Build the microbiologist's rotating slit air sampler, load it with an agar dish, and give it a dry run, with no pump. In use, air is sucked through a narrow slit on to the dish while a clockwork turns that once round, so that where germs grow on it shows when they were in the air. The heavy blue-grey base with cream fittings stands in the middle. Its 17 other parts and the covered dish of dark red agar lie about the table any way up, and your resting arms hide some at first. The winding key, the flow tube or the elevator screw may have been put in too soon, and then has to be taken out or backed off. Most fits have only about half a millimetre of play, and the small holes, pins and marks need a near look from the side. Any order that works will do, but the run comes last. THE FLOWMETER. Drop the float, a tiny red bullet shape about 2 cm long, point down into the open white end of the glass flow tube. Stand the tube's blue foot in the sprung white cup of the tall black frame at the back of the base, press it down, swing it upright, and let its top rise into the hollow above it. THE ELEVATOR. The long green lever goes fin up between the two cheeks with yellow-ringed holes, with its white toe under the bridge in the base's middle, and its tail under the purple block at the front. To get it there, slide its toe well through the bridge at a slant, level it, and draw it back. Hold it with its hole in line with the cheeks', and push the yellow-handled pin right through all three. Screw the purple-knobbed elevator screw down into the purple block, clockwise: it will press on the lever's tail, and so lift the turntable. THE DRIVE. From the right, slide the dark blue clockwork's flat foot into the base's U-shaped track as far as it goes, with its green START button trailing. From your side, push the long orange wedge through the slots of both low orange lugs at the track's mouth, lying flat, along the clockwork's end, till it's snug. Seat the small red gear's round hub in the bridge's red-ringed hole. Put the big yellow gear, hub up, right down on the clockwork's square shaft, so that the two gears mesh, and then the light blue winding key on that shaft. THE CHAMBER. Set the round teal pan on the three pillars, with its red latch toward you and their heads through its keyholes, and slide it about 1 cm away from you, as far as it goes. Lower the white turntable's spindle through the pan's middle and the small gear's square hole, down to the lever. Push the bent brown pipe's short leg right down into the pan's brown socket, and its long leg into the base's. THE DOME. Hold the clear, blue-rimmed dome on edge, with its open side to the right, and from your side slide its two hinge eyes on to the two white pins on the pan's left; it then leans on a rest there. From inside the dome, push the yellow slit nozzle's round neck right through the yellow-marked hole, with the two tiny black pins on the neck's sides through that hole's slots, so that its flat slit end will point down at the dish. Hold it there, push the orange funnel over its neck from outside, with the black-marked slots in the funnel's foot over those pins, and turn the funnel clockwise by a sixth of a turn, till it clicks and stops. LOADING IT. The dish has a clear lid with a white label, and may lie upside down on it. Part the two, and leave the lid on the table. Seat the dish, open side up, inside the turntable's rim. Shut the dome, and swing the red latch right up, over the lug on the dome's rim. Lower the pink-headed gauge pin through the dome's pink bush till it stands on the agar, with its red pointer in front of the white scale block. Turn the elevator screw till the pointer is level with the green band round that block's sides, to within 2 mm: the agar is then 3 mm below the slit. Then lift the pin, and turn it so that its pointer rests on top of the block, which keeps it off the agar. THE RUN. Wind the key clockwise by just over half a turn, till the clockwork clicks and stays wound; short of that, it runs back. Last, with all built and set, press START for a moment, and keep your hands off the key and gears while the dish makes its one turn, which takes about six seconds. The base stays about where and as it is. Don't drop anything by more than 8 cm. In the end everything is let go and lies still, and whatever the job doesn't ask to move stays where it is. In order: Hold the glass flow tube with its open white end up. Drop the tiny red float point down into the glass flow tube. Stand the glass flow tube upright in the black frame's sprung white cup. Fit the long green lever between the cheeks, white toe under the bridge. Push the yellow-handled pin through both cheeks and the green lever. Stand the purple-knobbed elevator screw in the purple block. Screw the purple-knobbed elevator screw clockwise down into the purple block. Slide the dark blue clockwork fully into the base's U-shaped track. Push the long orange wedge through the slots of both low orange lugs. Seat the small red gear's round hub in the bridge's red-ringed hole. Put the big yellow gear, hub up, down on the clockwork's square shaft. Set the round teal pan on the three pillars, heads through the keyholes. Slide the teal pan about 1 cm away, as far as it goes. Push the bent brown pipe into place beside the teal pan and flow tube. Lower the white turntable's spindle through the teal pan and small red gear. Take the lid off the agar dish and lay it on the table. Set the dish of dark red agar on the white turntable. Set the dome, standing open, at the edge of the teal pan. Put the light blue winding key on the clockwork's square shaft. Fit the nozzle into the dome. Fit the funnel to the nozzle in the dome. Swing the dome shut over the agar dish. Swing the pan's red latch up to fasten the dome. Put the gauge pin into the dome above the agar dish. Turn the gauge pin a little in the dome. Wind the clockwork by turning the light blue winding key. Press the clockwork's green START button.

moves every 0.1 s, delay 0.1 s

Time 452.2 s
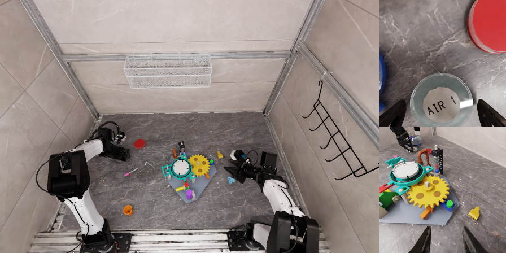C550 R544690346426542553558499581040 L403722377509594532597499476087

L503474496
L519471506498496501500
L535472516495491501500
L551473535499494500500
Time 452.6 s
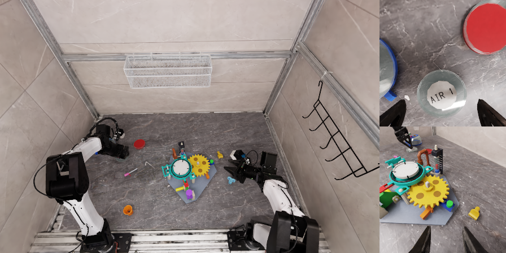C550 R544690346426542553558499581040 L405714379508594533597500477087

L559482544501497499500
L541509530497497500500
L523528516494497500500
L507531501493496501500
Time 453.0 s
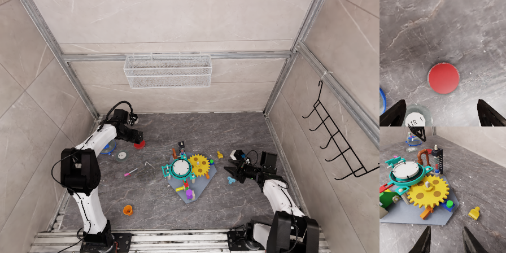C550 R544690346426542553558499581040 L424704394510592539597500474087

L498524497494496501500
L498513498497497501500
L499510499498498500500
L499510499498498500500
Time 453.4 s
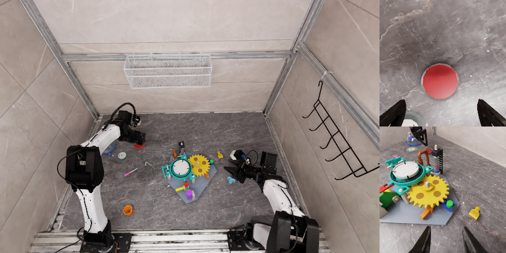C550 R544690346426542553558499581040 L425709394509593536597500476087

L499510499497498500500
L499510499498498500500
L499508499
L500504499
L500502500
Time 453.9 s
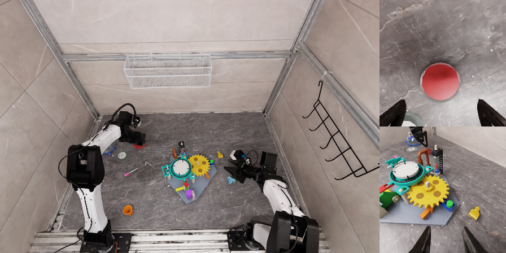C550 R544690346426542553558499581040 L424711394508594534597499477087

L500502500
L500502500
L500502500
L500502499
L500502499
L500502499
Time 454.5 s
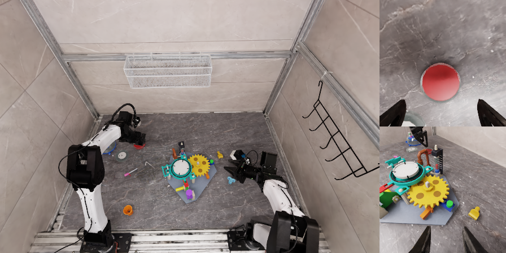C550 R544690346426542553558499581040 L424711394508594534597499478087

hold
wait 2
L498507501
L495514503
L495513503
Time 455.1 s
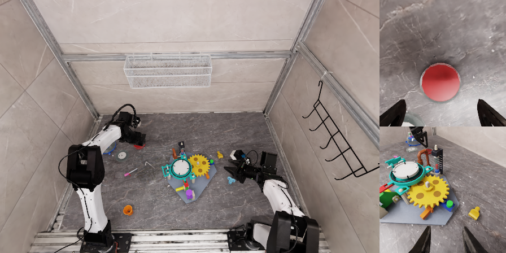C550 R544690346426542553558499581040 L424712394508594534597499478087

L496513504
L496510506
L497509507
L497509506
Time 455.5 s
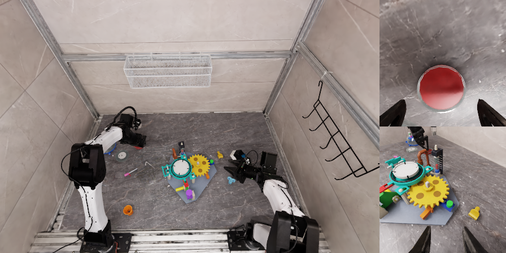C550 R544690346426542553558499581040 L424717395508594533598499478087

L497507505500500501500
L498506504
L499506505
L500504506
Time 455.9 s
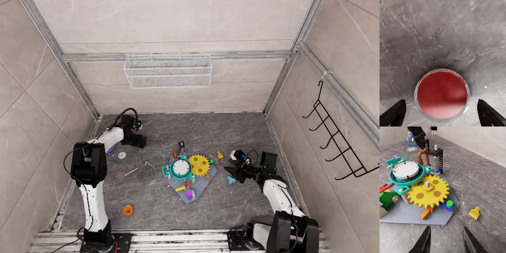C550 R544690346426542553558499581040 L424720395508594532598499478087

L501502506
L501498506
L501496505
L501496505
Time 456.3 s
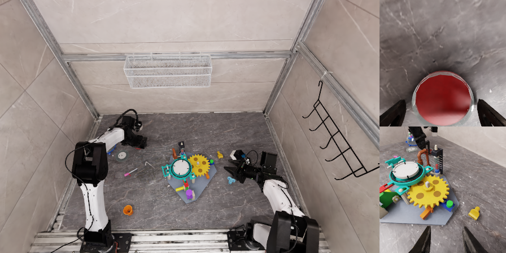C550 R544690346426542553558499581040 L424722396507594532598500478087

L501496505
L501496504
L501496504
L501496504
L500496504
L500497502
hold
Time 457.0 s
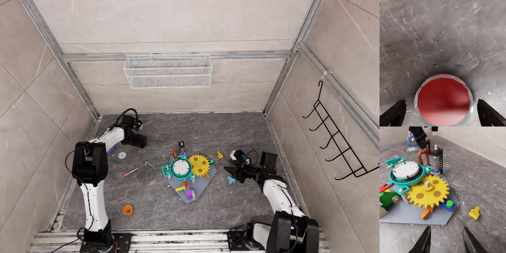C550 R544690346426542553558499581040 L424721397507594534598500478087

hold
hold
L500501499500500500472
L500501499500500500472
